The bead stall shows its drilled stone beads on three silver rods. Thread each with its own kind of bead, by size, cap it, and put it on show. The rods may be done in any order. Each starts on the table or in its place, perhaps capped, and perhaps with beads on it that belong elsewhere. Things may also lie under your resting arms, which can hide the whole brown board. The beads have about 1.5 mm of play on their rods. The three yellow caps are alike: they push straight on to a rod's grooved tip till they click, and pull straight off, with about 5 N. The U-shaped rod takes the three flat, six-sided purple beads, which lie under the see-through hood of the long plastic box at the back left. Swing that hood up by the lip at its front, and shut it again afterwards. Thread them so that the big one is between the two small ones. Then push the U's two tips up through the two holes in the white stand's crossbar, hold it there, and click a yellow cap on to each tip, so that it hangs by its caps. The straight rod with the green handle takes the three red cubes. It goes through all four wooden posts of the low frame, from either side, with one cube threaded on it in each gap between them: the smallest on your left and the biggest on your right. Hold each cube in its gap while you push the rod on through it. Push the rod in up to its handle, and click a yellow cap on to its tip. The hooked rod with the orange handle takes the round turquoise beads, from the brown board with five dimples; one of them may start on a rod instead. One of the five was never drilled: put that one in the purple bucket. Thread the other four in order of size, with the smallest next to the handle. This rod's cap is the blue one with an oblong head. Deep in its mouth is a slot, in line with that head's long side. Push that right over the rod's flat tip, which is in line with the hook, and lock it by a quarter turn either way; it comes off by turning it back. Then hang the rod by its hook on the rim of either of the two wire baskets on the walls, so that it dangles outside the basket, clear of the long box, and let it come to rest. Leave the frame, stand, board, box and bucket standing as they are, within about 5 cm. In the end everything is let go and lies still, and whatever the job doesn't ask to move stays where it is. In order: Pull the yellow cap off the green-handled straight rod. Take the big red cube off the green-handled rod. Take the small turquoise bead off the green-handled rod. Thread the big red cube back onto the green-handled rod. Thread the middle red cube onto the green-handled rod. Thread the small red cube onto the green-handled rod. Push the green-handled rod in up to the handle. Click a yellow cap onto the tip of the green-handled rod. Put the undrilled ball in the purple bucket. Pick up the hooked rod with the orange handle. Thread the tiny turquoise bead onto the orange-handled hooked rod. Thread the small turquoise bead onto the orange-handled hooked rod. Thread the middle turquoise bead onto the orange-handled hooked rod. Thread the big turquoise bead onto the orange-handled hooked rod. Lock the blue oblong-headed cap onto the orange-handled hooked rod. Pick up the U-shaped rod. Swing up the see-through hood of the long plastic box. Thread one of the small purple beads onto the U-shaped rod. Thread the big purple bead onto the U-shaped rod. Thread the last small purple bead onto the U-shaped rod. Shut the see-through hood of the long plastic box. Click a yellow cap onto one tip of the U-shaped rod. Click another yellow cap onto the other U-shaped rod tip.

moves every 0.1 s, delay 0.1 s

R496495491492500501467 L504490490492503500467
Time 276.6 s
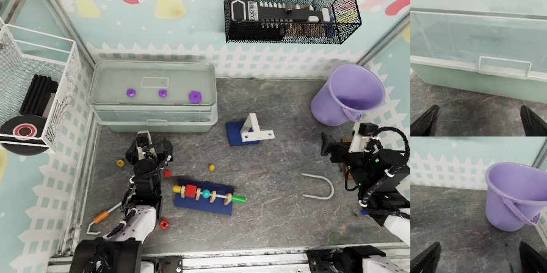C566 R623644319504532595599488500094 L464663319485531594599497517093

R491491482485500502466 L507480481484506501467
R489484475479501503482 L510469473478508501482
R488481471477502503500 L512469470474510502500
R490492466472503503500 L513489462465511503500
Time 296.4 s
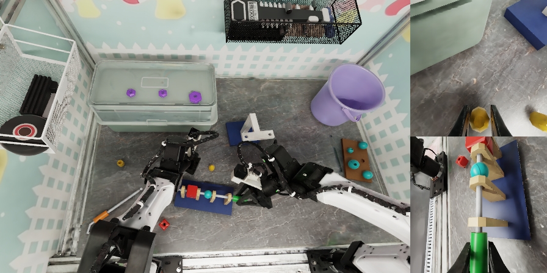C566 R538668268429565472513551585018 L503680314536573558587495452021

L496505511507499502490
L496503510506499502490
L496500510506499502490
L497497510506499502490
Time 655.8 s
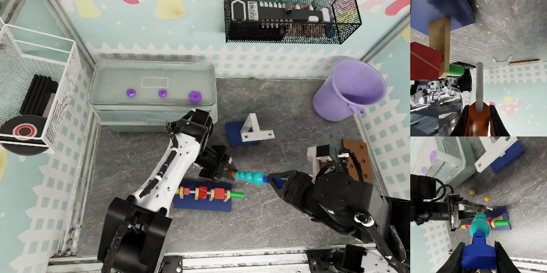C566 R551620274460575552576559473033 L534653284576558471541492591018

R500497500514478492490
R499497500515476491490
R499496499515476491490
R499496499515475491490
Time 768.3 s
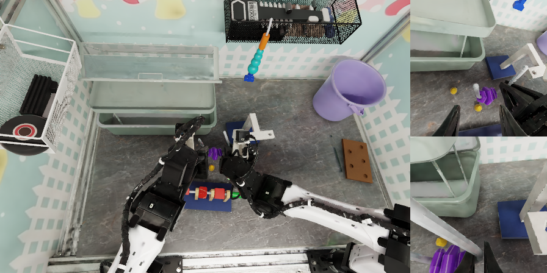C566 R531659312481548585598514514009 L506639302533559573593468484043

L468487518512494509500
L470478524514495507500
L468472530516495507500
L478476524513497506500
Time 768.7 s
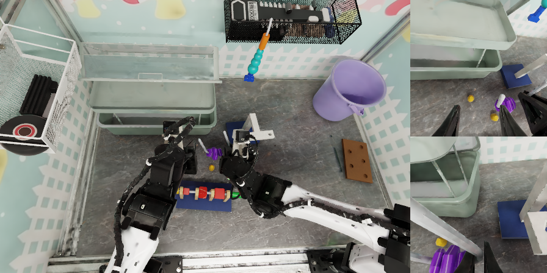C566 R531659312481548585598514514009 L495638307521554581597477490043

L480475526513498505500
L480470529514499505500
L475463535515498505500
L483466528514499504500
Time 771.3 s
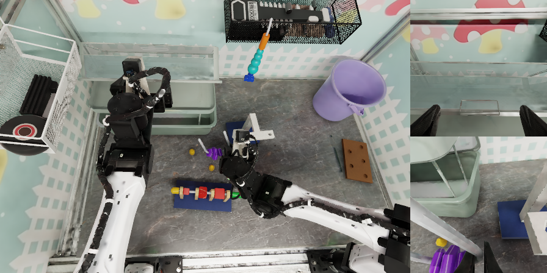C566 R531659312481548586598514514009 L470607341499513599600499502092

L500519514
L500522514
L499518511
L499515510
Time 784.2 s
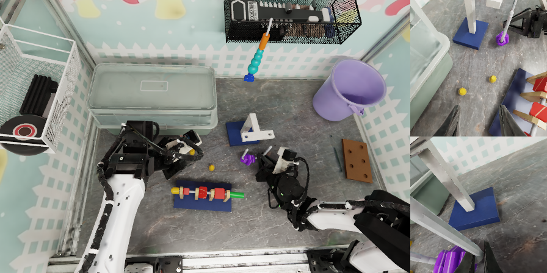C566 R565675310475529592591540512009 L501651300566569530542500409042

L526517500507524499500
L523517503508522497500
L522519506509520496500
L521521507508518496500
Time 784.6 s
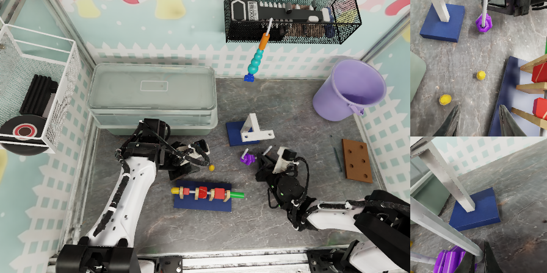C566 R564675310475529592591540512009 L505662297567573514525496403042

L520515508508515495500
L520509510510513494500
L520505512511510494500
L521504513511509493500
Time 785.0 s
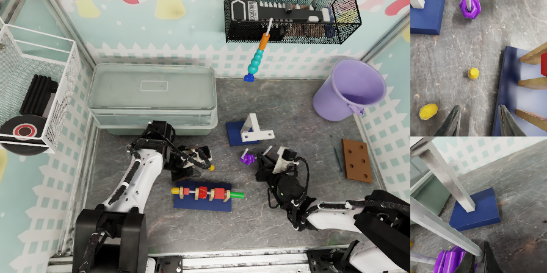C566 R564675310475529592591540512009 L507672296566575502513492401042

L520503513510508493500
L518503512509507494500
L518501511509506494500
L518499510509506493500
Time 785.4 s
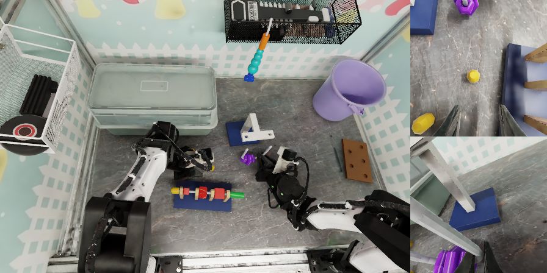C566 R564675310475529592591540512009 L509676296566575500509493401042

L517500510509505494500
L516502509508505494500
L516501508507505494500
L514500507507505494500
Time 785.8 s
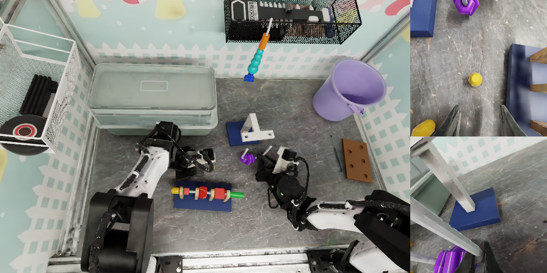C566 R564675310475529592591540512009 L511678297566575500507495400042

L513497506507504494500
L513495506507504494500
L513495506507504494500
L513495506507504494500
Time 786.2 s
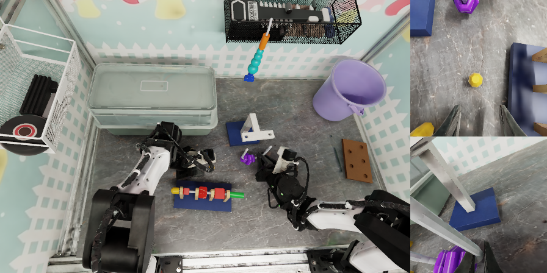C566 R564675310475529592591540512009 L511679298566575500506495400042

L512495505506504494500
L509495504504503495500
L505496503503501496500
L502498502
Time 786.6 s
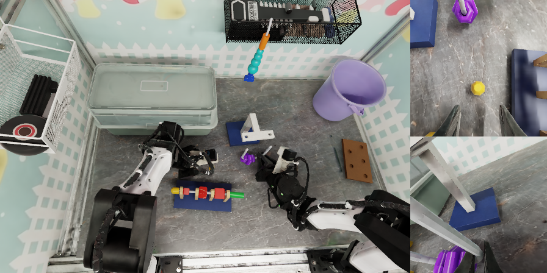C566 R564675310475529592591540512009 L514678299569572502503500400042

hold
hold
hold
hold
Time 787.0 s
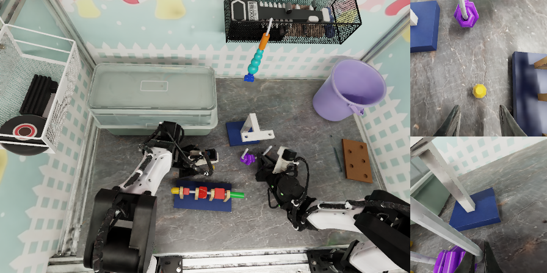C566 R564675310475529592591540512009 L514677299571571502503501400042

L505507500
L510512500
L513515500
L513515501
L507509503
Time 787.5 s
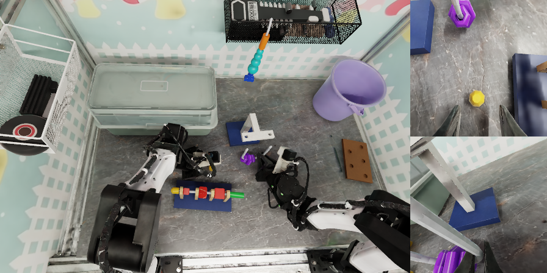C566 R565675310475529592591540512009 L518681298571570501501501400042

L505507504
L504507504
L506508503
L506510502
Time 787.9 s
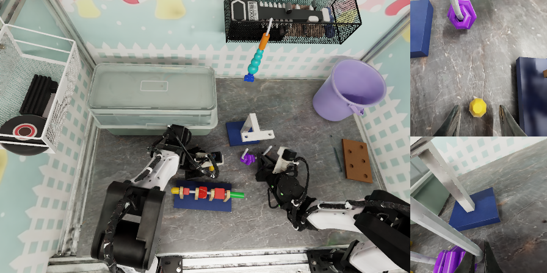C566 R565675310475529592591540512009 L520682299572570502501501400042

L505510502499498502500
L504509502499498502500
L502507502499498503500
L500505502500498503500
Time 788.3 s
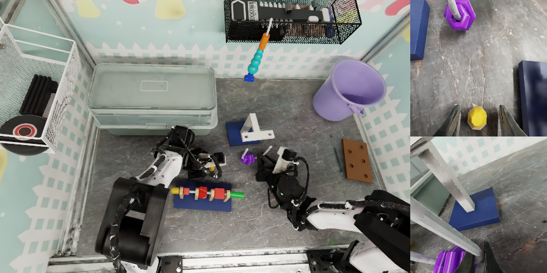C566 R565675310475529592591540512009 L522684299572570501501501400042

L499504502500498503500
L497504502500498503500
L497504502500498503500
L497504502500498503500
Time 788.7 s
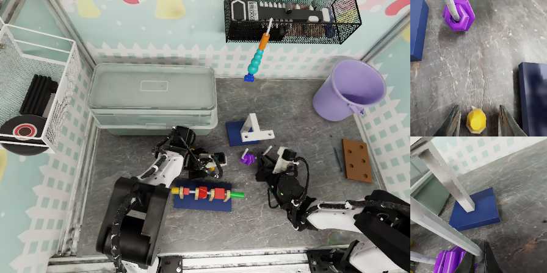C566 R565675310475529592591540512009 L523684299572570501501500400042

L498504502500498502500
L498503501
hold
hold
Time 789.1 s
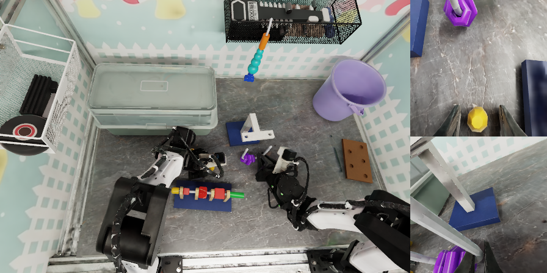C566 R565675310475529592591540512009 L522685299570571502503500400042

hold
hold
L500499500500501500460
L500500500499501500460
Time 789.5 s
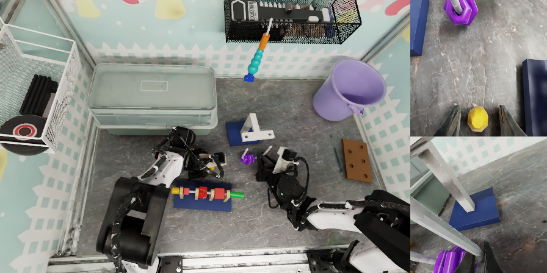C566 R565675310475529592591540512009 L522685299570571502503500400031

L500499500500500500481
L501499501500500500481
L501499501500500500482
L501485501
L501471501
L505453504505503500490
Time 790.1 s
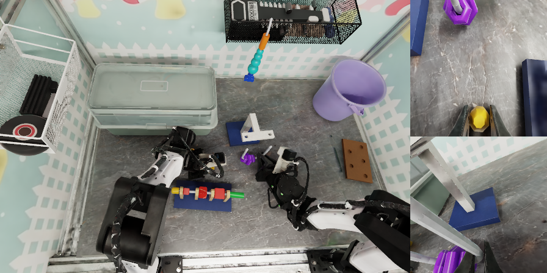C566 R565675310475529592591540512009 L522685299570571502503499400020

L509437508511505500490
L518429515516507500490
L525430519518507501490
L528436521517507502490
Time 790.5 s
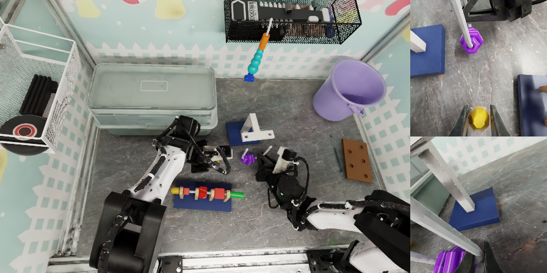C566 R565675310475529592591540512009 L525672302570571504500506400020

L528440521517507503490
L517457514512504502490
L506477506507502502490
L498496499
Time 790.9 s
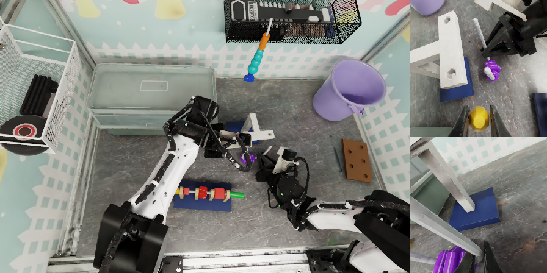C566 R565675310475529592591540512009 L535653310570570511492524403020

L496498498
L498497500
L498496500
L499495501
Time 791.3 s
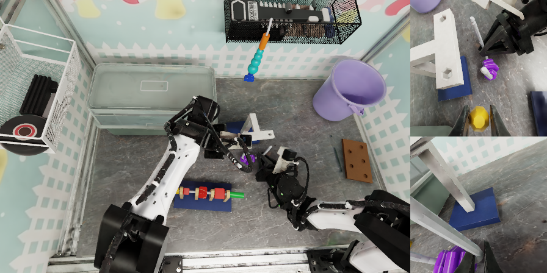C566 R565675310475529592591540512009 L535653309569572511491523403020

L499495501
L499495500
L500495501
L500495501
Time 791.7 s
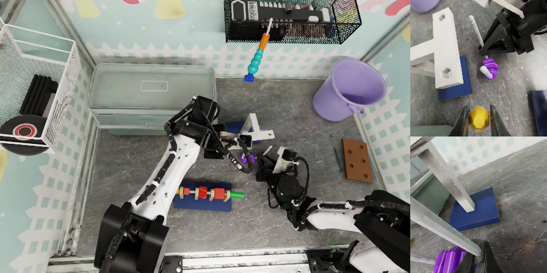C566 R565675310475529592591540512009 L535653309568572511490524403020

L500495501
L500495501
L500495501
L500496501
L500498501
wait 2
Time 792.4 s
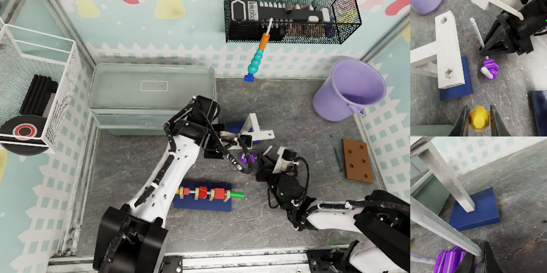C566 R565675310475529593591540512009 L535652309569572511490524404020

hold
R499502506501499501492
R497504513
R496504512501499502492
R497503513
R496501511501498502492
R496500512501497502492
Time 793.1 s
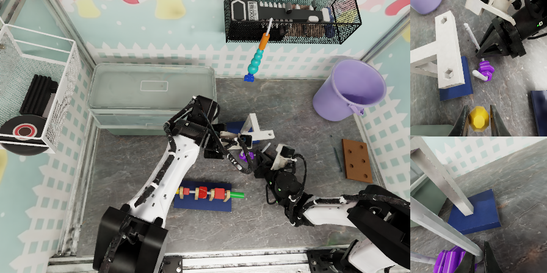C566 R564676314476529593591541511009 L535652309569572511490524404020

R496501509501497501492
R497501508
R496502508
R496501509
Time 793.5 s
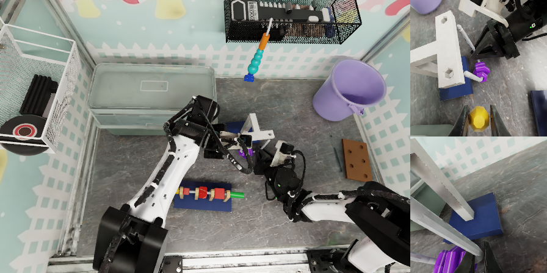C566 R564675317475528593590542511009 L535652309569572511490524404020

R497502510
R498503507
R498506504
R499507501
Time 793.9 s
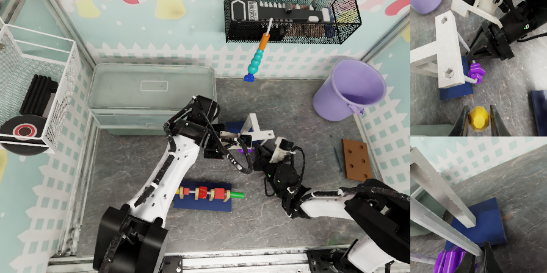C566 R563674320475526593590543512009 L535652309569572511490524404020

R499507500
R499506500
R499506500
R499506500
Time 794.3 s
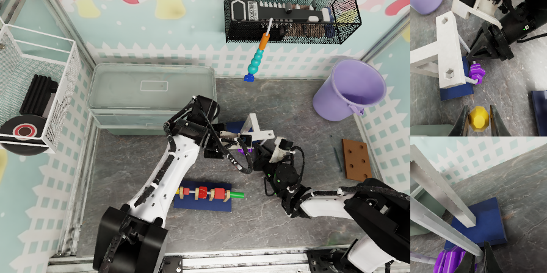C566 R563675320474527593590543513009 L535652309569572512490525404020

R499503500
hold
hold
hold
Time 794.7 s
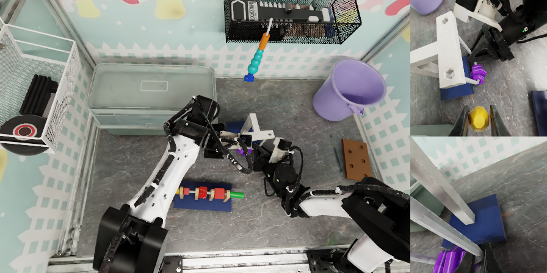C566 R563676320473528592590542513009 L535652309569572512490525404020

hold
R500498500
R499497501501501502492
R499497501
R499497500
R500494500
R500491500
R500488500
R500484500
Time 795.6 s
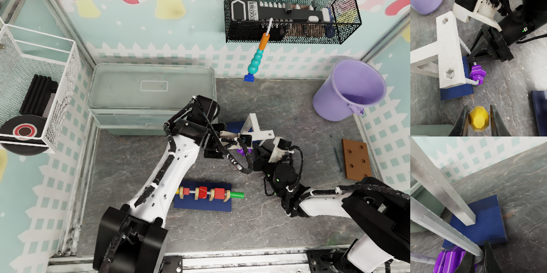C566 R562676320473528592590542513009 L535652309569572512490525404020

R500483500
R500485500
R500489500
R500493500
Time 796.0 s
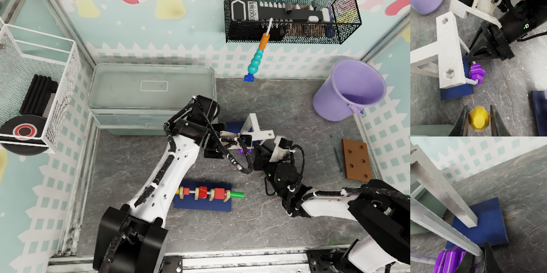C566 R562674320473528592590542513009 L535652309569572512490525404020

R500492500
R500492500
R500492500
R500493500
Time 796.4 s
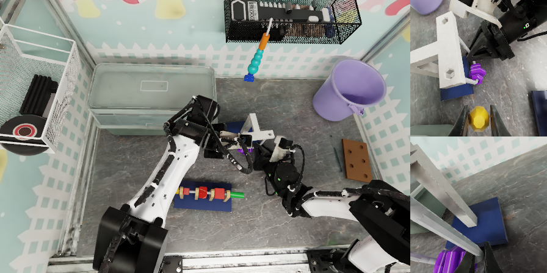C566 R562673320473528592590542513009 L535652309569572512490525404020

R500496500
R500497500
hold
hold
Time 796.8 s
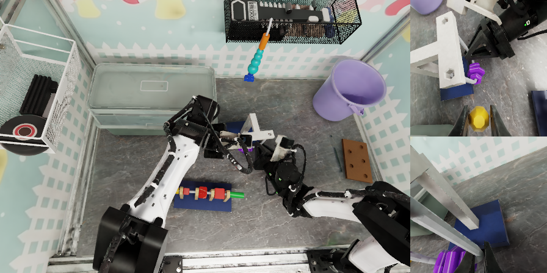C566 R563672320474527593589543513009 L535652309569572512490525404020

hold
R500495500 L506487494497498499490
R500491500 L512474489494495499490
R500486500 L517463484491493499490
R500490500 L513470484492495499490
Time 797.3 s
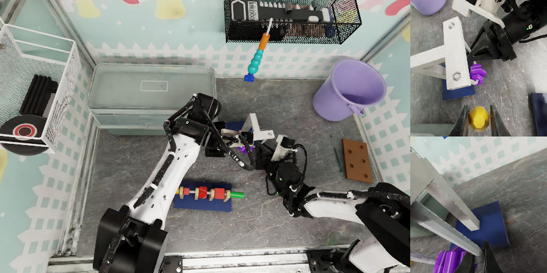C566 R563670320474526593589543513009 L536648309569571512493523403020

R500492500 L516472487492494500490
R500494500 L518475491490493501490
R500492499 L524472495489493501490
R500491500 L521482496490494502490
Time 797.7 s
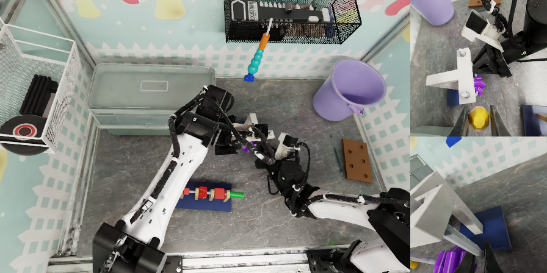C566 R563666320474526593589543513009 L542635308571569514498521402020

R500495500 L522495500487494503490
L524504504484493505490
R500504500 L530499509484492504490
R500504500 L524502505487493504490
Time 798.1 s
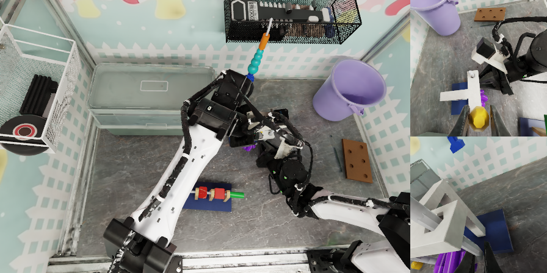C566 R563663320474525593589544513009 L549626309573567513502517402020

R500503500 L520510505487493504490
R500503501 L517519509487493505490
L519523514488494504490
L518526512488494504490
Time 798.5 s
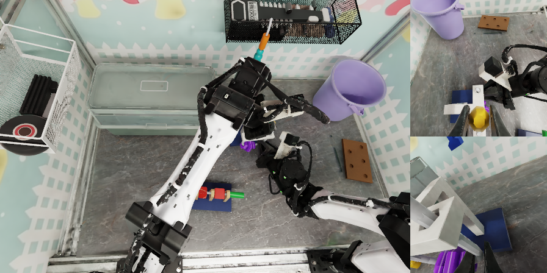C566 R563664320474527593589543513009 L558622314573567513508510401020

L515524507489495504490
L511519502492497504490
L506519500494498504490
L503523498495499504490
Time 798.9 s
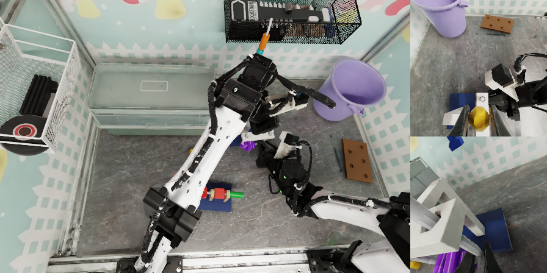C566 R563664320474527593589543513009 L562624318572568511512504401020

L503526498495499504490
L503528498496499504490
L503524499497499503490
L504519500
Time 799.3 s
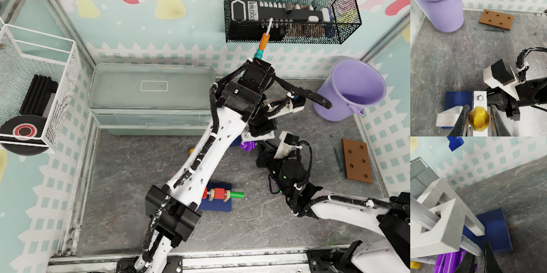C566 R563664320474526593589543513009 L562630318571570509512500401020

L504511500
L503506499
L503503498
L503503497
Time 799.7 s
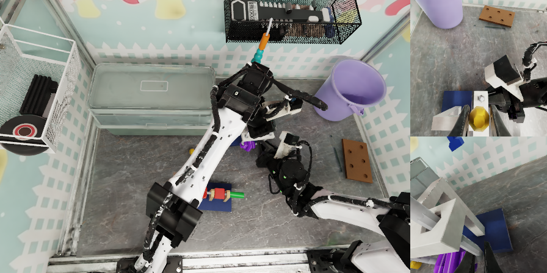C566 R563664320474526593589543513009 L562633318570571508513499401020

L502503497
L502503497
L501501497
L501498498
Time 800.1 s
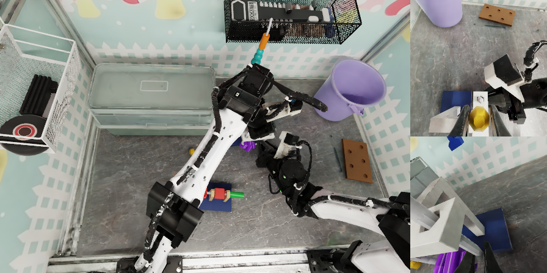C566 R563664320474527593589543513009 L563634318570571508513499401020

L500497499
L499497500
L500498500
hold
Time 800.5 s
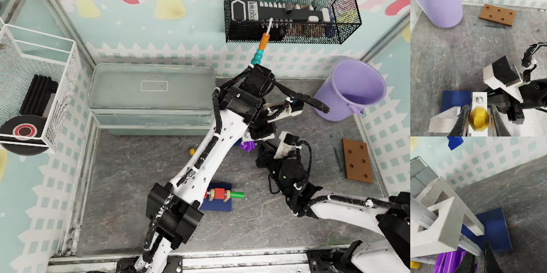C566 R563664320474527593589543513009 L563633317570571509513500401020

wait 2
L504503500
L508505500501500501490
L510506501
L511507501
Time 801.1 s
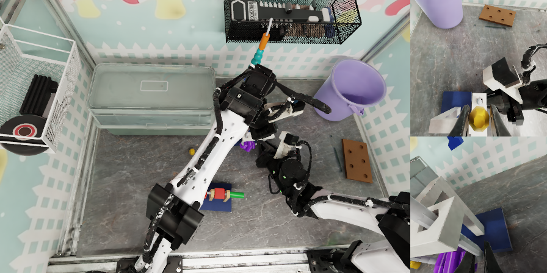C566 R563664320474527593589543513009 L564633317570571509513500401020

L509508503
L506511505
L504514506
L504517506
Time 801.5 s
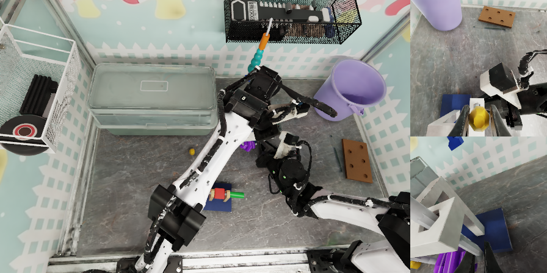C566 R563664320474527593589543513009 L566633317570571510513502401020

L503517504
L502514503
L502511503
L502510503
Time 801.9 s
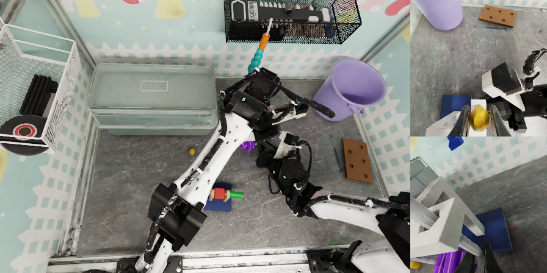C566 R563664320474527593589543513009 L566635317570571510513502401020

L502509502
L502509502
L502509502
L502509502
L502509502
L501508502
L501506501
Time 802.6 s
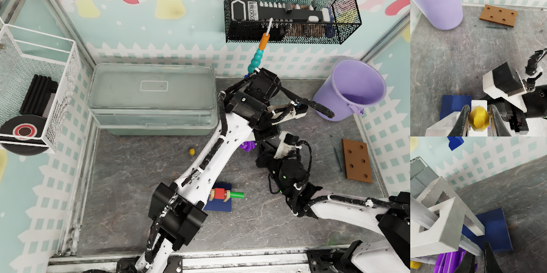C566 R563664320474527593589543513009 L566636318569571510513501401020

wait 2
L500497500
L500497500
L500497500
L500497500
L500497500
hold
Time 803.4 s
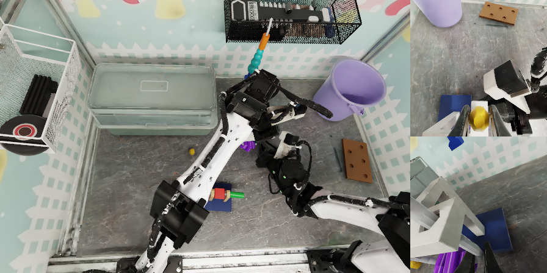C566 R563664320474527593589543513009 L567638318569572510513501401020

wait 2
L500503499500500501490
L499506499
L500509499
L499511500
L499510500
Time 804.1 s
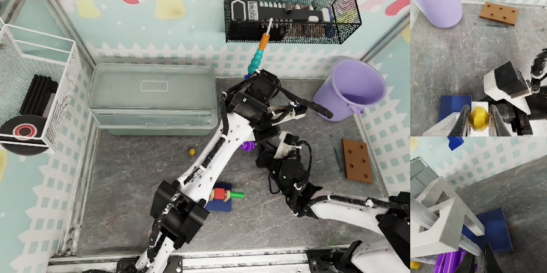C566 R563664320474527593589543513009 L567638318569572510513501401020

L499506500
L499503500
L499503500
L499503500
L499503500
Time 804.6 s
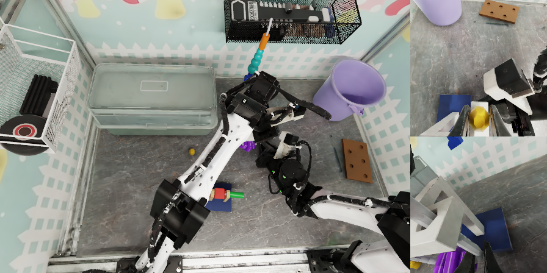C566 R563665320474527593589543513009 L567640318569572509513500401020

R499498499
R499497500
R500497500 L499496499
R500497500 L499496499
